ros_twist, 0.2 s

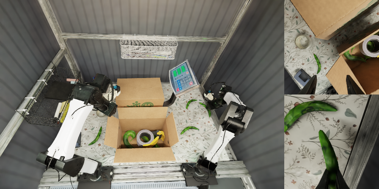R 416 -499 70, 29 10 -95, 27 -96 -2, 13. L 253 206 317, 29 -17 -94, -55 -83 -2, 51. Camera -120 69 897, 63 -5 -77, -4 -100 3

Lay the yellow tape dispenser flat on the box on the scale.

right_twist: {linear: {x: -0.001, y: 0.000, z: -0.002}, angular: {x: 0.00, y: 0.02, z: 0.00}}
right_gripper: {position: 0.000}
left_twist: {linear: {x: -0.077, y: -0.112, z: -0.037}, angular: {x: -0.05, y: -0.10, z: -0.39}}
left_gripper: {position: 0.052}
